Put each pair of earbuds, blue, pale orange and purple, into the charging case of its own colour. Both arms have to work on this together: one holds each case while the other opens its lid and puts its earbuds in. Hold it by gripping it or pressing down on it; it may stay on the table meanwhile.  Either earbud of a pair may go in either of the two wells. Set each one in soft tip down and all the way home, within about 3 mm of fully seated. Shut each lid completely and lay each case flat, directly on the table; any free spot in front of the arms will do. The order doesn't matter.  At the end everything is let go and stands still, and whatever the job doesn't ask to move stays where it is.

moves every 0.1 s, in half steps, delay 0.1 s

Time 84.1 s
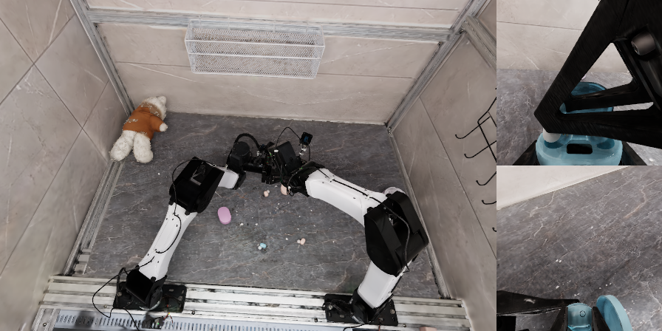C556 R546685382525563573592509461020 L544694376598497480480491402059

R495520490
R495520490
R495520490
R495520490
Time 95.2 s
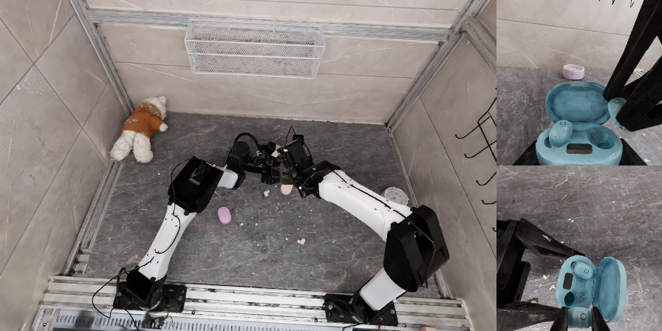C556 R543683371507577563600495496019 L544693376598497480480489403059

R501490512508502502500
R500494506
hold
hold
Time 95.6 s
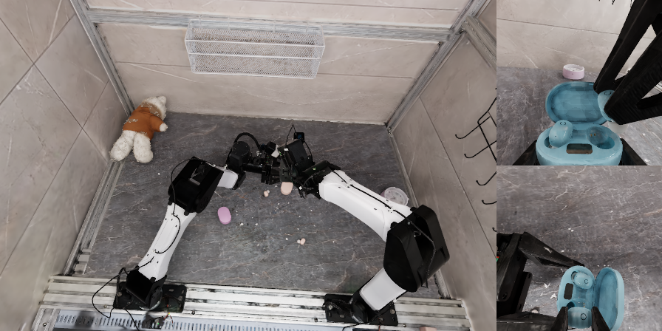C556 R543681373507574567600495495019 L544693376598497480480489403059

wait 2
R502510502
R504520506498500502500
R502528506
R498534506496498502500
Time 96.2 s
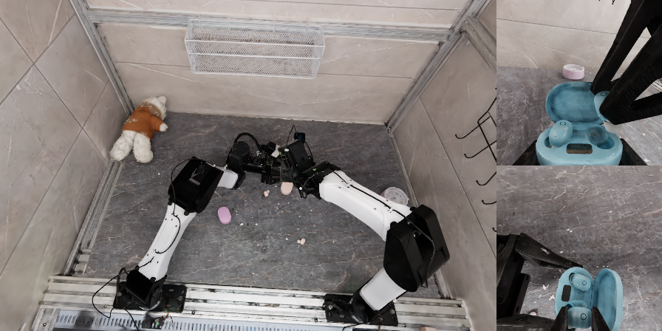C556 R544682373508574567600495494019 L544693376598497480480489403059

R490530505496496502500
R488526501498494502500
R488516501498496504500
R488510501
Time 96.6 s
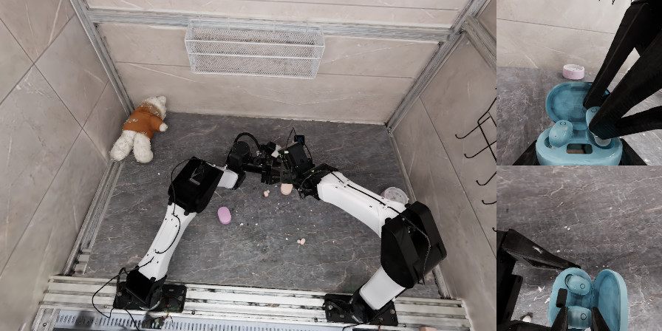C556 R545686374508574566600495494019 L544693376598497480480489403059

R488506501
R488506501
R488506501
R490506499
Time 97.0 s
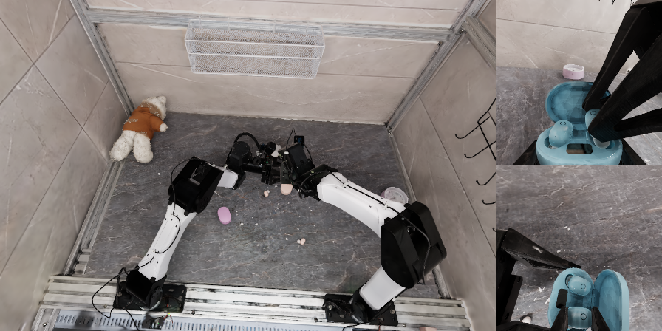C556 R545687374508574567600495494019 L544693376598497480480489403059

R490504499
R492500500
R496500500
hold
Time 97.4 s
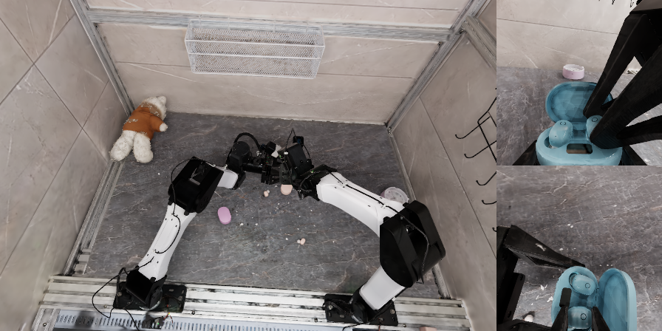C556 R544688374506575566600496495019 L544693376598497480480489403059

hold
hold
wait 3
R500498502500500500514
R498498502500500500509
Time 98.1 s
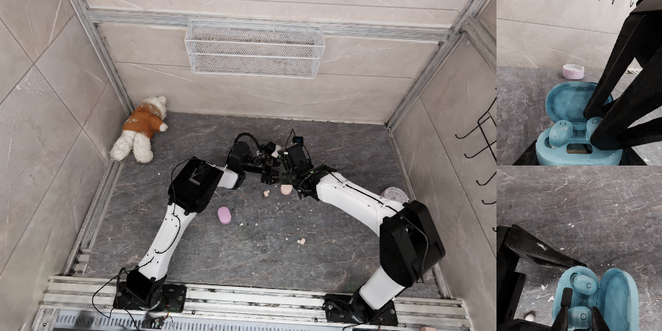C556 R544688374506575566600496495022 L544693376598497480480489403059

R498498500
L500494500
L500494500
L500496500
